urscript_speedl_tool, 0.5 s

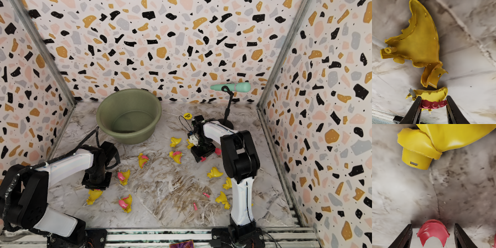R 107 859 515, 0 100 -2, 83 1 55, 53. L -353 841 343, -23 97 -9, 97 23 1, 31. Camera 876, 2 76 65, 100 -3 0

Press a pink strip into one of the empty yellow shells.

speedl(in_tool([0.000, 0.000, 0.000, 0.00, 0.00, 0.00]), a=5) # right
rq_move(105) # right
speedl(in_tool([0.002, -0.001, 0.030, 0.02, -0.07, 0.00]), a=5) # left
rq_move(255) # left
